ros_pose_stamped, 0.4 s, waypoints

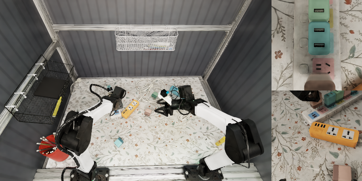R 327 -81 182, 22 85 -48, 95 -30 -11, 66. L 398 200 98, 53 16 -84, 29 -96 0, 26. Camera -114 66 874, 64 -2 -77, -3 -100 0
right_pose: {position: {x: 0.3267, y: -0.0807, z: 0.1818}, orientation: {x: -0.711, y: -0.484, z: -0.383, w: 0.339}}
right_gripper: {position: 0.0657}
left_pose: {position: {x: 0.3978, y: 0.1998, z: 0.0976}, orientation: {x: -0.947, y: -0.142, z: -0.284, w: 0.044}}
left_gripper: {position: 0.0257}

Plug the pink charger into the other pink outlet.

right_pose: {position: {x: 0.3265, y: -0.0809, z: 0.1817}, orientation: {x: -0.711, y: -0.483, z: -0.383, w: 0.339}}
right_gripper: {position: 0.0656}
left_pose: {position: {x: 0.4134, y: 0.2013, z: 0.0966}, orientation: {x: -0.946, y: -0.138, z: -0.292, w: 0.036}}
left_gripper: {position: 0.0006}
